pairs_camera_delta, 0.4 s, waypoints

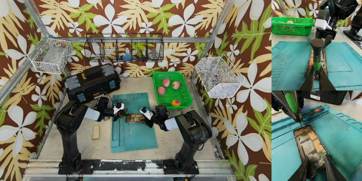R 54 203 945, -70 5 71, 50 -68 54, 38. L -65 172 922, 96 15 23, 4 74 -67, 10. Camera 886, 0 -63 -78

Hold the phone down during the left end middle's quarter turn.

R: position x=-2 y=-15 z=-25 rotation rx=-2.5 ry=+1.4 rz=-0.5 grip=+1 | L: position x=+23 y=-53 z=-41 rotation rx=+2.7 ry=+0.0 rz=-4.7 grip=-10
